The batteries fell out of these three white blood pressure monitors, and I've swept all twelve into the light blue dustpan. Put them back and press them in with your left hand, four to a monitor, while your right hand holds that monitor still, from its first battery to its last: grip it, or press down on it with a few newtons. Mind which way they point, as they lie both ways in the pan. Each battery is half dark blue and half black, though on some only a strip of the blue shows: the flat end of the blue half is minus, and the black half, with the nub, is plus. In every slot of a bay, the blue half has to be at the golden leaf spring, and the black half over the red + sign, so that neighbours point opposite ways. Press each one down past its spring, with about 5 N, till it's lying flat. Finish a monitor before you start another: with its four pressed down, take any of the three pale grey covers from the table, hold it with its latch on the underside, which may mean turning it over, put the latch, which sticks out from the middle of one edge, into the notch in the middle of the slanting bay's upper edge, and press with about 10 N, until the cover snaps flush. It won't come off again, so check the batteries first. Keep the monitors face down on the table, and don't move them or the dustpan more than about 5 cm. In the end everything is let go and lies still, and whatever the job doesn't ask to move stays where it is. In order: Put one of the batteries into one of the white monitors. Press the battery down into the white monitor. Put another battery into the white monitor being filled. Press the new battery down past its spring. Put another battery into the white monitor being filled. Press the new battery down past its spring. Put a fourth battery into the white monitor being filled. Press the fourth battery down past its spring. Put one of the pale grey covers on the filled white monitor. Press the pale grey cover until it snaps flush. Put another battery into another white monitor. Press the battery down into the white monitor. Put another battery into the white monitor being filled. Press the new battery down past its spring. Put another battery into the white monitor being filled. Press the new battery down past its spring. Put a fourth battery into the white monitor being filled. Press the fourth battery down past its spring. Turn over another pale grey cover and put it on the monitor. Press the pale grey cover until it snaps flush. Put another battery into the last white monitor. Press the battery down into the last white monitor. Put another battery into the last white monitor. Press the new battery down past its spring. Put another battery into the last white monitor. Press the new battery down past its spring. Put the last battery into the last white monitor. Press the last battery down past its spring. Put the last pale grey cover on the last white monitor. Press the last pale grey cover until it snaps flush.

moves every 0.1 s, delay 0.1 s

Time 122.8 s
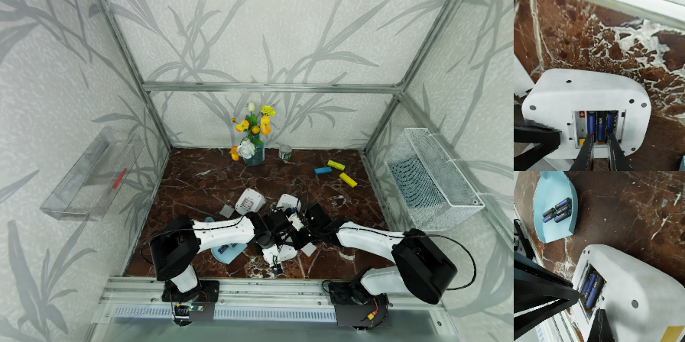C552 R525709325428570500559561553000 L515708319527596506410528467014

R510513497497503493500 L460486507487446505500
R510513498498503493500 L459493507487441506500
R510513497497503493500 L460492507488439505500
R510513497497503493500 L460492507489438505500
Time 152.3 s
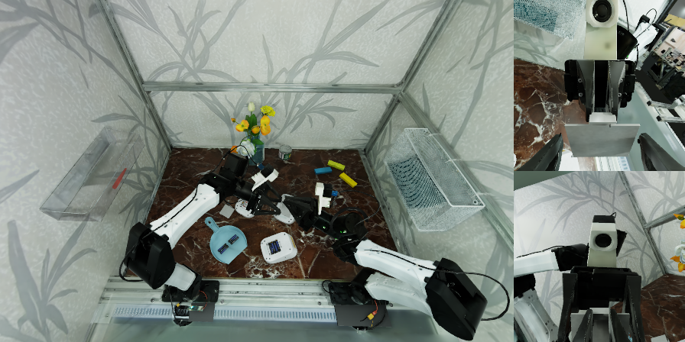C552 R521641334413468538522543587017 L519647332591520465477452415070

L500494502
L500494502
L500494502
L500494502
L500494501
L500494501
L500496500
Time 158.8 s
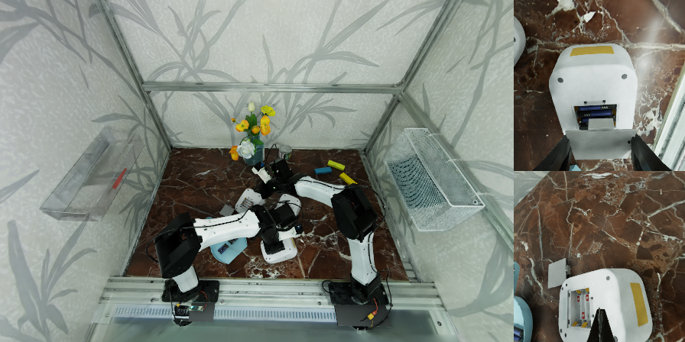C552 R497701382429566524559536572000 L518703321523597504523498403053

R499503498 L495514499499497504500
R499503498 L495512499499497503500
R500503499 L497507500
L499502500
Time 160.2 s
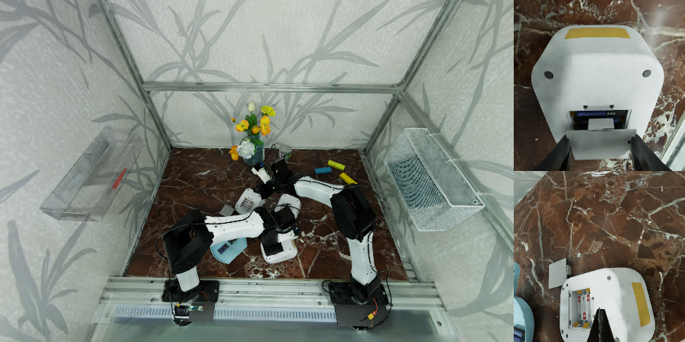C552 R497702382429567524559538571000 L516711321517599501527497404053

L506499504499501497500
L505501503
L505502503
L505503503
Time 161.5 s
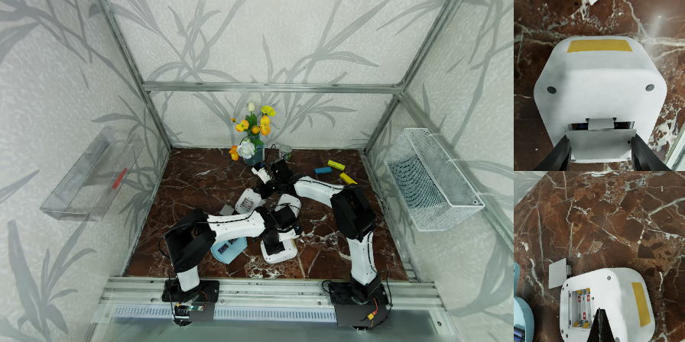C552 R497702382429567524559538571000 L518712322519598501527495404053

hold
hold
hold
hold
L501499501500500500519
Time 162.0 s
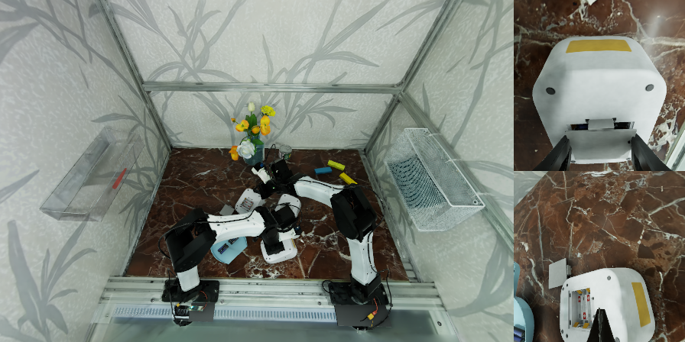C552 R497702382429567524559538571000 L518712322520598500526495404053

L501499500500500500519
L500499500500500500513
hold
hold
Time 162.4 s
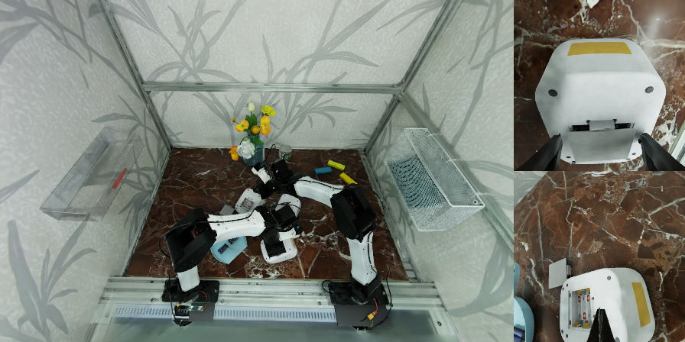C552 R497702382429567524559538571000 L518712322520598500526495404072

hold
L490492497
L481484495
L480478494
L483475494
L489483494
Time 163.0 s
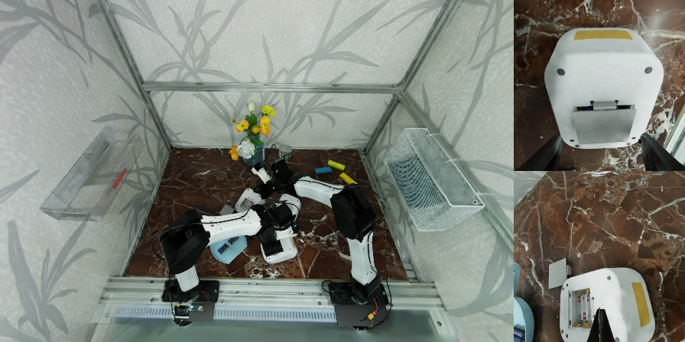C552 R497702382429567524559538571000 L515708322520598501527495404072

L493491495
L496494497500500500460
L498494498500500499460
L499494499501500498469
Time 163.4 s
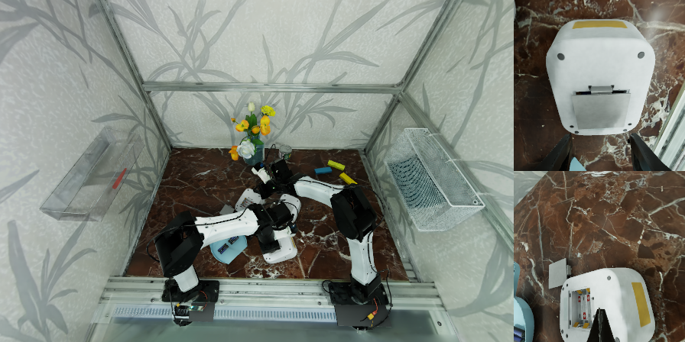C552 R497702382429567524559538571000 L513707321518598500526495404043

L500494499501500498489
L500494499501500498495
L500496499
hold
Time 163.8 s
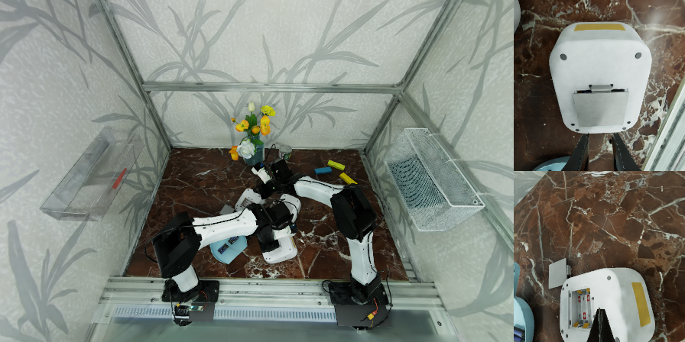C552 R497702382429567524559538571000 L513705321519598500526495404022

L499501498
L501508499
L503515500
L506519501
L508522502
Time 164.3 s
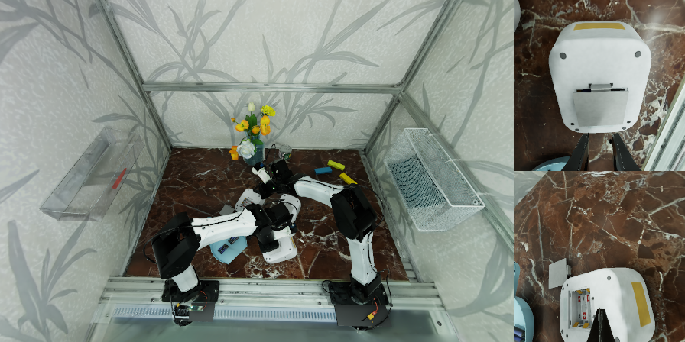C552 R497702382429567524559538571000 L513706321520598501526495404022

L510524502
L509524501
L510524501
L510524501
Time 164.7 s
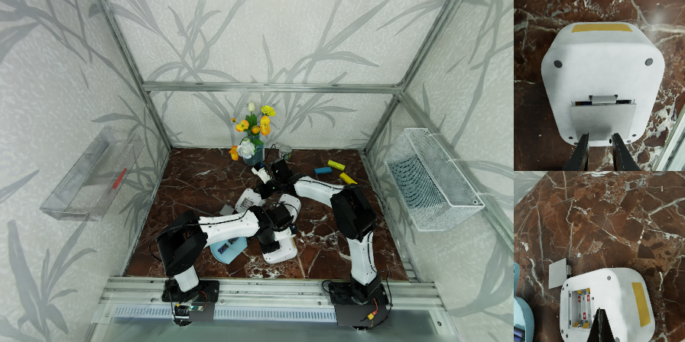C552 R497702382429567524559538571000 L514710322520598501526495404022

L508520501
L506515500
L504512499
L503510499
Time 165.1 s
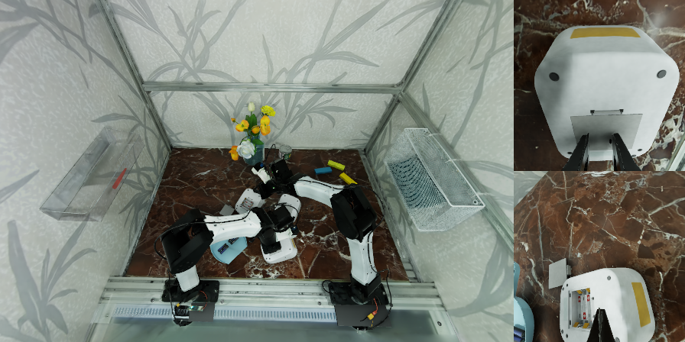C552 R497702382429567524559538571000 L515713323520598501526495404022

L503510498
L503510498
L503510498
L503509499
L503509499
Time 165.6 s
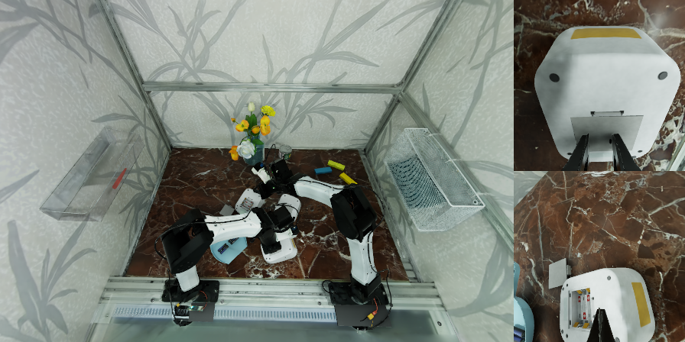C552 R497702382429567524559538571000 L516714323520598501527496404022

L503509499
L503509499
L503509499
L503509498
L503509499
L502509499
L503509499
L501497498
L500485498
L490469498499498502493
L481453498498496503493
L456460497498487505500
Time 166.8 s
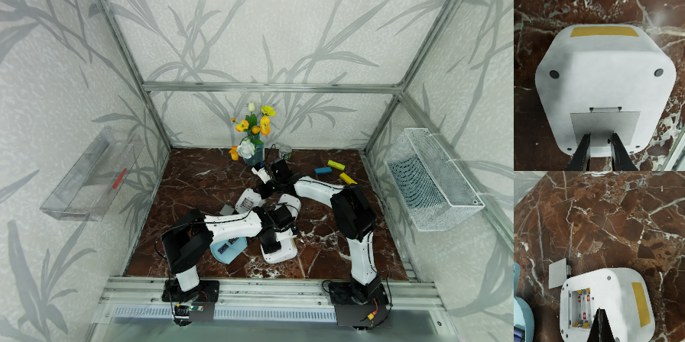C552 R497702382429567524559538571000 L515711322518598500527495404018

L435472496498480507500
L416490495496474510500
L409501494495472514500
L411503494496472514500
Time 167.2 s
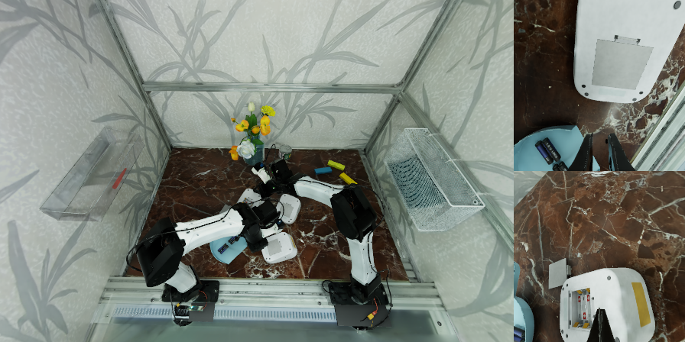C552 R497702382429567524559538571000 L498705321515599500545494411016

L414502495497473513500
L428511496498478511500
L441520497498483510500
L463525498499491507500
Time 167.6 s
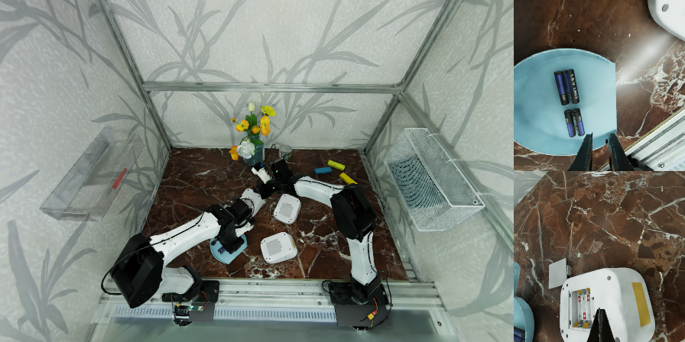C552 R497702382429567524559538571000 L476707321505600499566496425016

L479523502501496504500
L491514507503500501500
L495509508503501501500
L495503507503501501500
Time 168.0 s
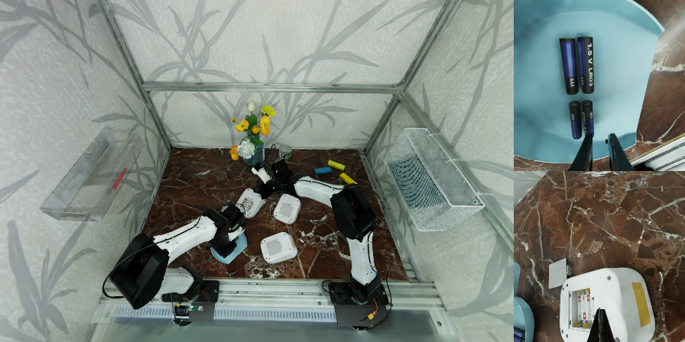C552 R497702382429567524559538571000 L467716319500600496573497432016

L495500504
L494499503
L493498502
L492498501
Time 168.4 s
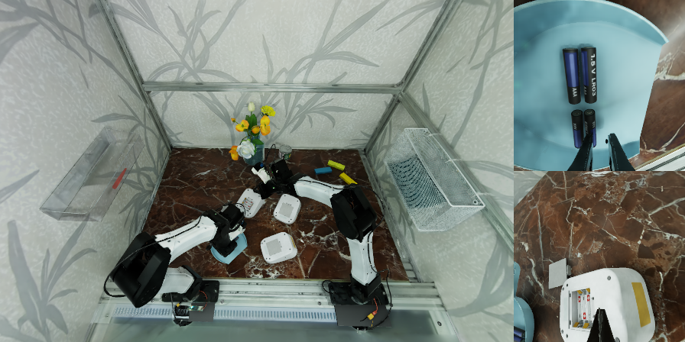C552 R497702382429567524559538571000 L468717320502600498573498431016

L492498500
L493498499
L495498499
L497498499
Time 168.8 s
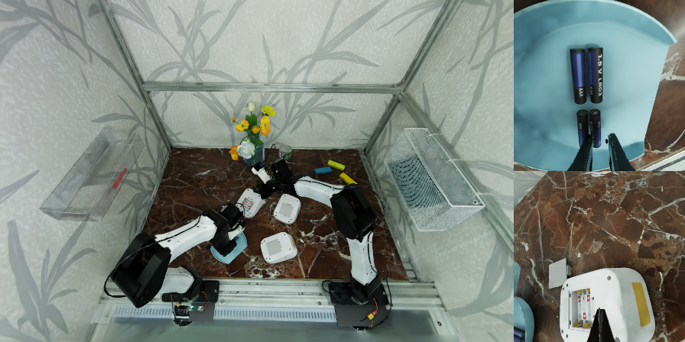C552 R497702382429567524559538571000 L467717321500600499572499431016

L498498499
L499498499
hold
hold
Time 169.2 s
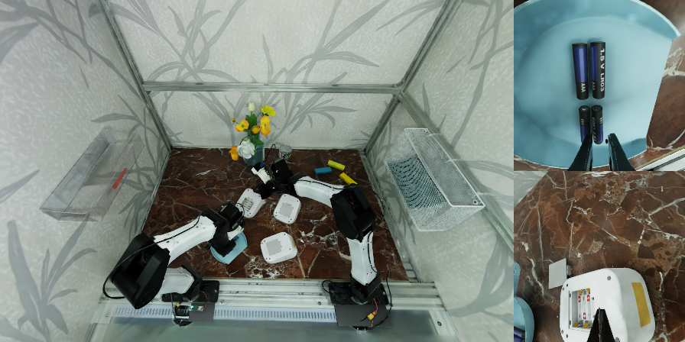C552 R497702382429567524559538571000 L466717321500600499572500431016

hold
hold
R503507497501500501500 L499504504500499500484
R506515494501500503500 L497508508500498500484
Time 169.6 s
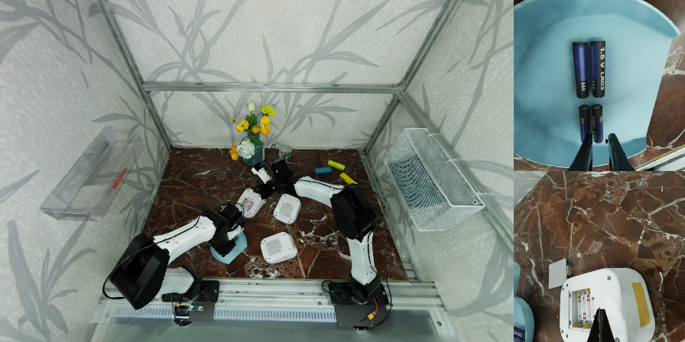C552 R497702382429566524559537571000 L466717321499600499572500431010

R507520492 L497508507
R505517493 L499507504
R502508499 L501504503
R501508501 L502503502
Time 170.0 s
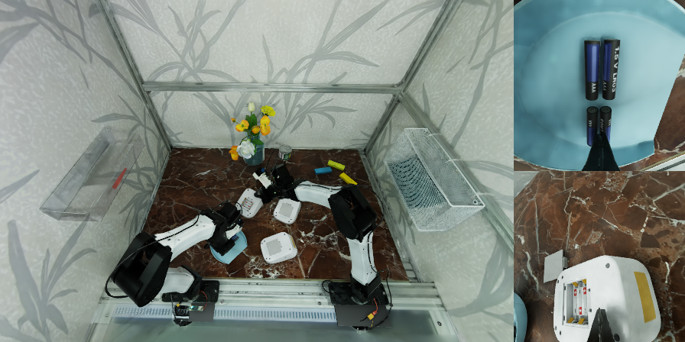C552 R497707380428565523558538572000 L464718322499600498574500432000

R503514499 L501503502
R504519498 L501503502
R504518498 L501503501
R505515497 L501502501
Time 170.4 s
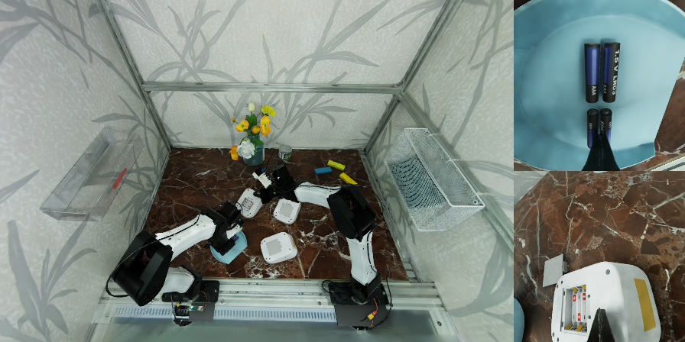C552 R497708381426563525557538573000 L465718322499600499573500432000

R505512497
R506512497498501498500
R506512497498501498500
R506512497497501498500
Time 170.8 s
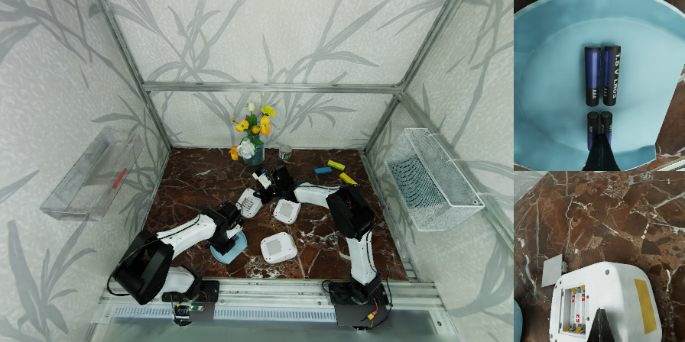C552 R496708381426562525556538574000 L465719322499600499573500432000

R506512497497501498500
R506512497497501497500
R506511497497501497500
R506511497497501497500
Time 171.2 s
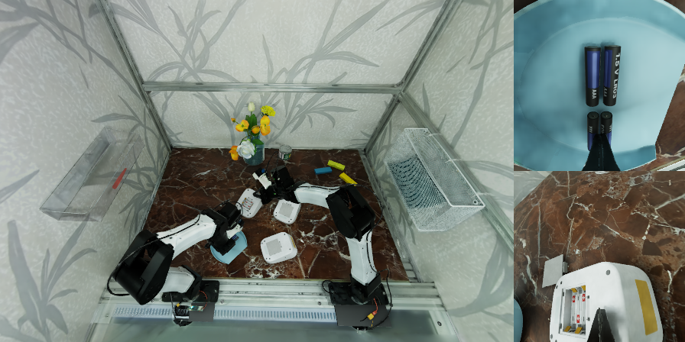C552 R496708381425561525556538574000 L465719322499600499573500432000

R506511497497501497500
R505511497497501497500
R505510497497501497500
R505510497497501497500
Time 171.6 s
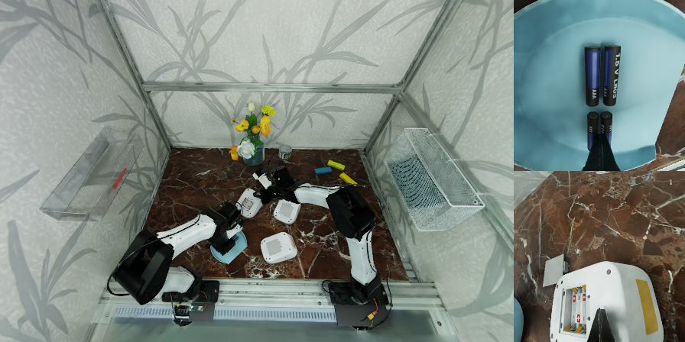C552 R496708380425561524555538574000 L465719322499600499573500432000

R504509498497501497500
R504509498498501497500
R504509498498501497500
R504509498498501497500
R504509498498501497500
R504509498497501497500
R504509498497501497500
R504508498498501497500
R504508498498501497500
R504508498498501497500
R504509498497501497500 L500503500
R504508498498501497500 L500505500
R504508498498501497500 L500505500
R504508498498501497500 L501503501
R504508498498501497500 L501503501
R504508498498501497500 L501503501
R504508498498501497500 L501503501
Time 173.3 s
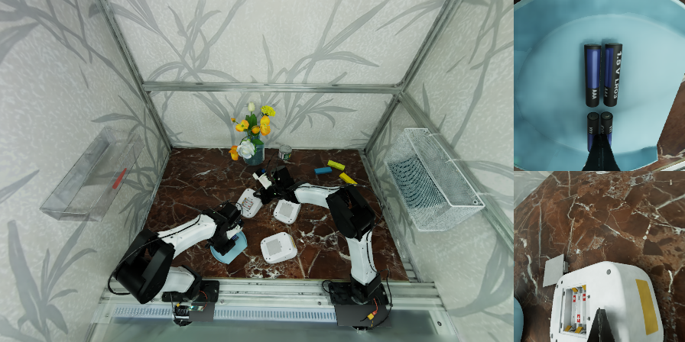C552 R496708380425561524555538574000 L465719322499600498573500432000

R504508498497501497500 L501503500
R504508498498501497500 L501503500
R504508498498501497500 L501502500
R504508498498501497500 L501502500
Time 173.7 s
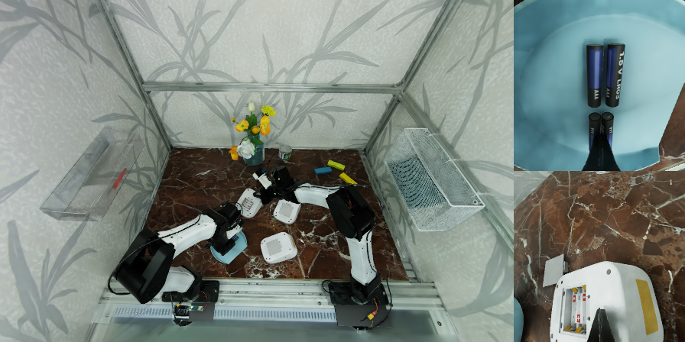C552 R496708380425561524555538574000 L464719323498600499573501432000

R504508498498501497500 L501502500
R504508498498501497500 L501502500
R504508498498501497500 L501502500
R504508498498501497500 L501502500
R504508498498501497500 L501502500500500499514
R504508498498501497500 L501502500500500499512
R504508498498501497500 L501502500499500499509
R504508498498501497500 L502503499
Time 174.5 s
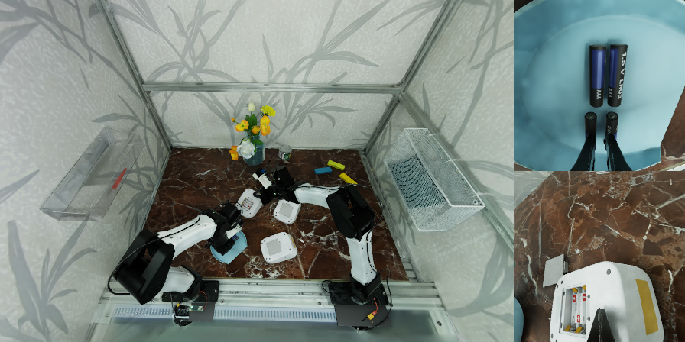C552 R496708380425561524555538574000 L464719323498600500573502432012

R504508498498501497500 L502503499
R504508498498501497500 L502503499
R504508498498501497500 L502493499
R504508498498501497500 L503484499
R504508498498501497500 L504487496
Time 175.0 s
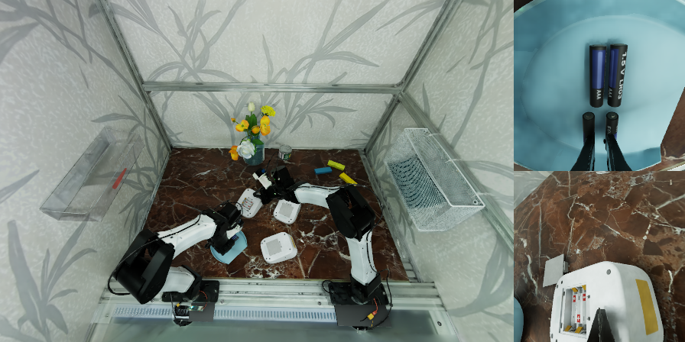C552 R496708380425561524555538574000 L464719323498600499573501432012

R504508498498501497500 L507491495
R504508498498501497500 L507494495
R504508498498501497500 L506494496
R504508498498501497500 L504494497
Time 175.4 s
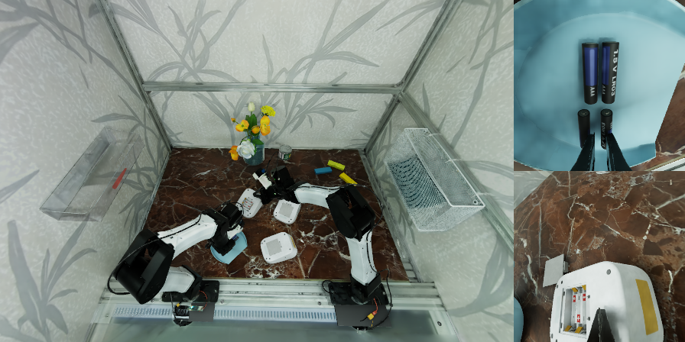C552 R496708380425561524555538574000 L465718322497600498573501431012

R504508498498501497500 L503494498
R504508498498501497500 L504494498
R504508498498501497500 L504494498
R504508498498501497500 L503495498
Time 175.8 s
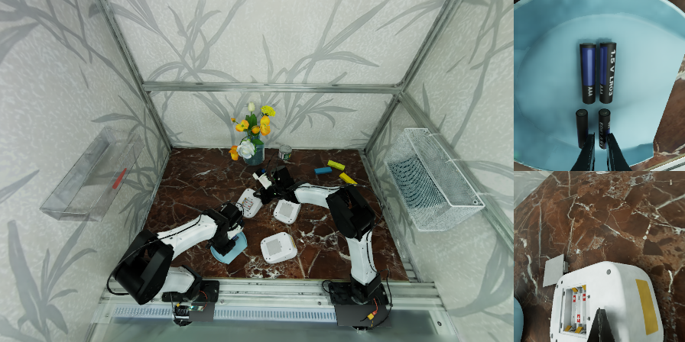C552 R496708380425561524555538574000 L465718322498600499573501432012

R504508498498501497500 L501497499
R504508498498501497500 L501498500
R504508498498501497500
R504508498498501497500 L501498501
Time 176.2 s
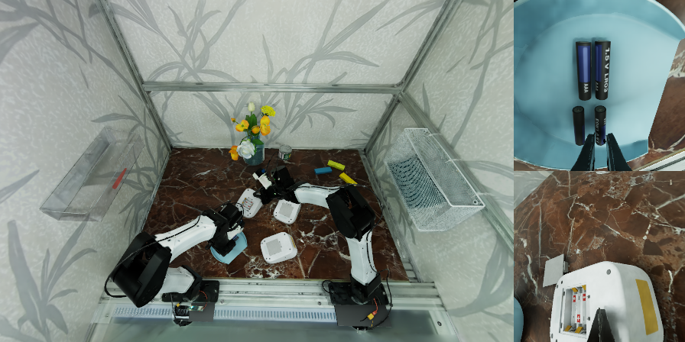C552 R496708380425561524555538574000 L466717321499600498574500432012

R504508498498501497500 L501499502
R504508498498501497500 L501499502
R504508498498501497500 L501499503
R504508498498501497500 L501499503
R504508498498501497500 L501499502
R504508498498501497500 L501499502
R504508498498501497500
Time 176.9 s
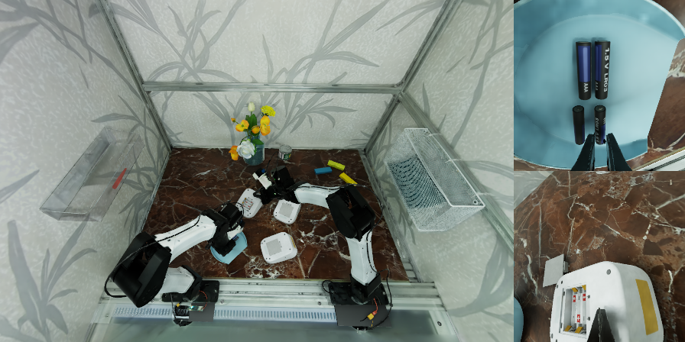C552 R496708380425561524555538574000 L466717321499600498574499432012

R504508498498501497500
R504508498498501497500
R504508498498501497500
R504508498498501497500
R504509498498501497500 L499506499
R504508498498501497500 L499511498
R504508498498501497500 L498514497
R504509498498501497500 L497516496
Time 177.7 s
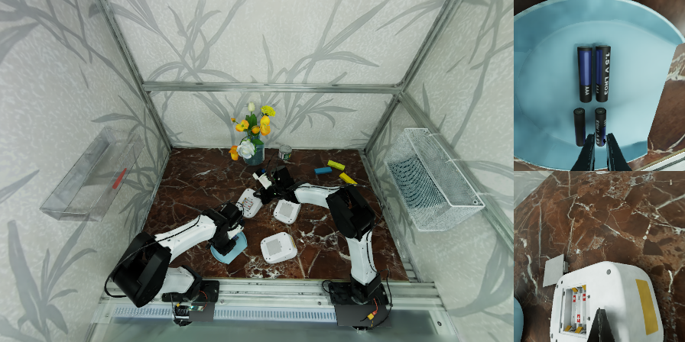C552 R496708380425561524555538574000 L466717322500600499574500432012

R504508498498501497500 L497514496
R504508498498501497500 L497511497
R504508498498501497500 L497508497
R504508498498501497500 L497507496
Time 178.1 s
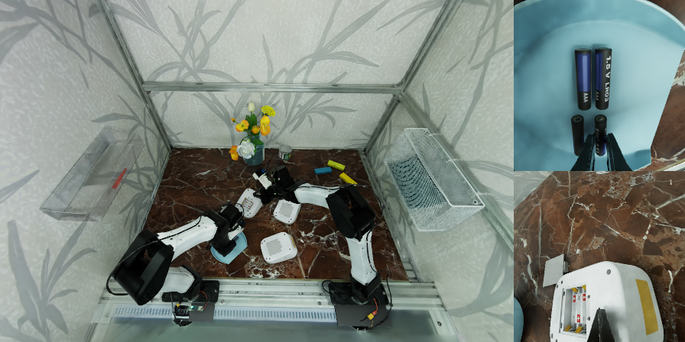C552 R496708380425561524555538574000 L466719322500600500574500432012

R504508498498501497500 L496507495
R504508498498501497500 L496507494
R504508498498501497500 L496506495
R504508498498501497500 L498504497
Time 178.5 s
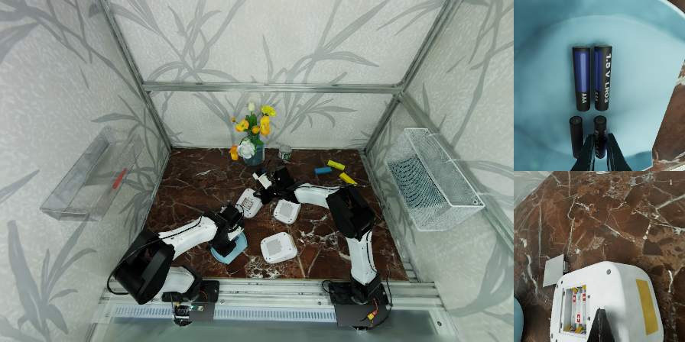C552 R496708380425561524555538574000 L466720321500600499574499432012

R504508498498501497500 L499502499
R504508498498501497500
R504508498498501497500
R504508498498501497500
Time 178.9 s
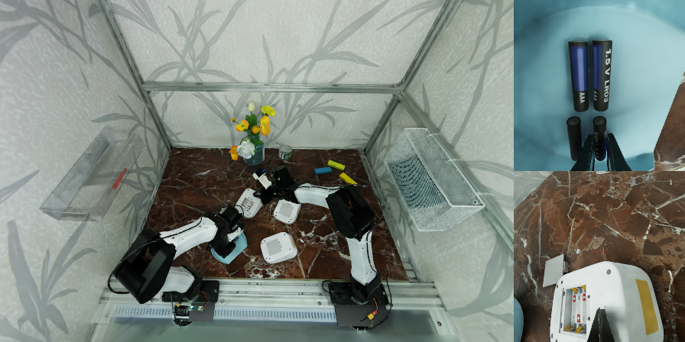C552 R496708380425561524555538574000 L465721321499600498574499432012

R504508498498501497500
R504508498498501497500 L500500500501500500488
R504508498498501497500 L500500500501500500488
R504508498498501497500 L500499500501500500491
R504508498498501497500 L500499500500500500491
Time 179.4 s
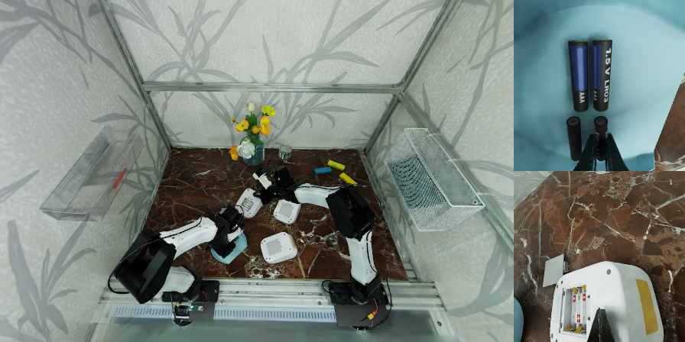C552 R496708380425561524555538574000 L465721320499600498574499432010

R504508498498501497500 L500500500500500500491
R504511498498501497500 L500487500
R504513498498501497500 L500475500
R504513498498501497500 L502455503501497499491
R504513498498501497500 L504439507502495499491
R504513498498501497500 L509445518502480497507
R504513498498501497500 L511459525501466496500
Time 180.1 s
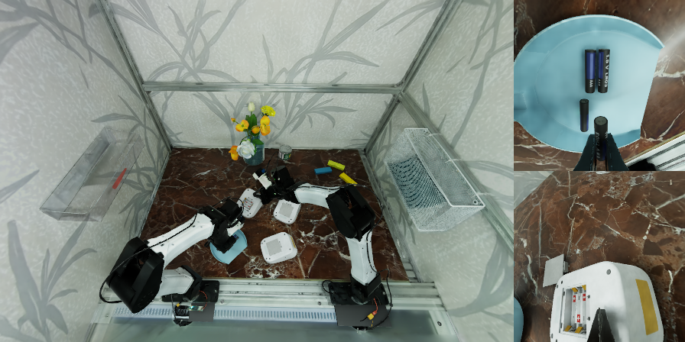C552 R496708380425561524555538574000 L467709323502600502575500434010

R504513498498501497500 L514479531500454494500
R504513498498501497500 L516490538500446492500
R504513498498501497500 L520495544502443489500
R504513498498501497500 L524495550505441487500
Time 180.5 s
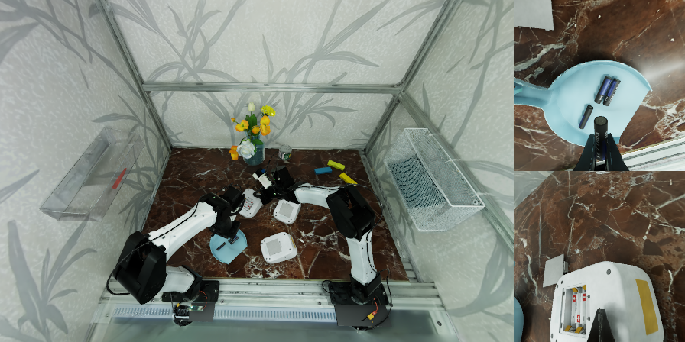C552 R496708380425561524555538574000 L472702332504600504595498468010

R504513498498501497500 L526495555506440485500
R504513498498501497500 L527495557506440484500
R504513498498501497500 L527497559505440482500
R504513498498501497500 L527498559505440481500
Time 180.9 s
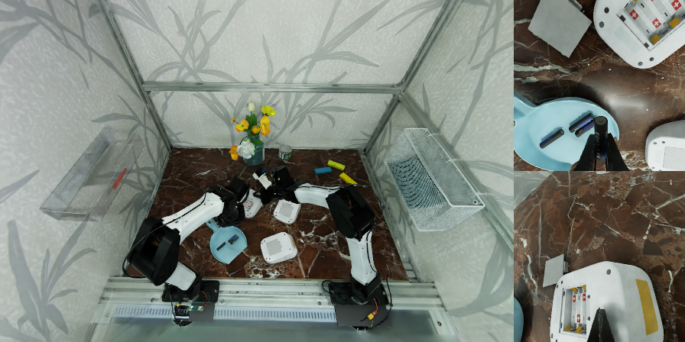C552 R496708380425561524555538574000 L479703345510599511597487523010

R504513498498501497500 L525502558504442481500
R504513498498501497500 L523505558504445481500
R504513498498501497500 L516509550504458484500
R504513498498501497500 L509511542504470488500
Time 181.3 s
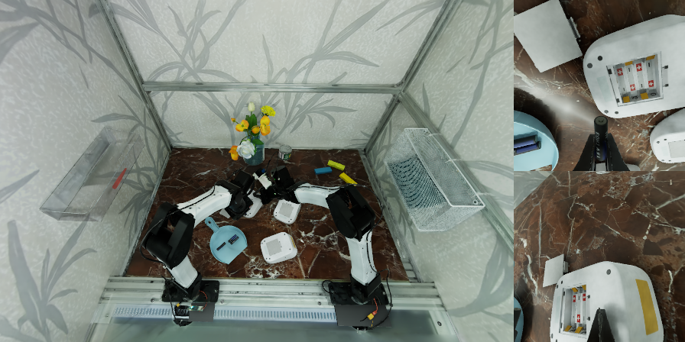C552 R496708380425561524555538574000 L486707359516597520570475567010

R504513498498501497500 L505507532504481492500
R504513498498501497500 L504504525503488494500
R504513498498501497500 L503499519503493496500
R504513498498501497500 L501497515503495497500
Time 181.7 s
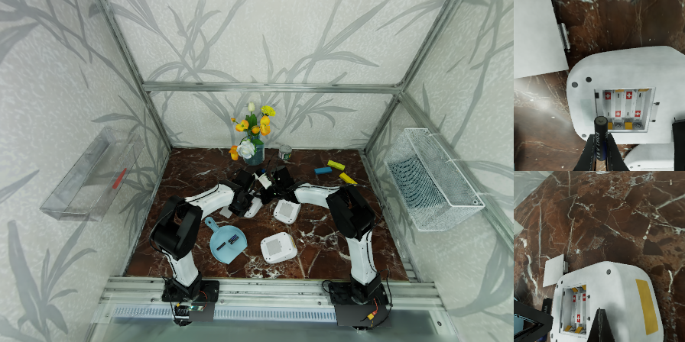C552 R496708380425561524555538574000 L487711365518596524555470578010

R504513498498501497500 L500496514503496498500
R504513498498501497500 L500496512502497498500
R504513498498501497500 L499496511502497499500
R504513498498501497500 L499496511502498499500
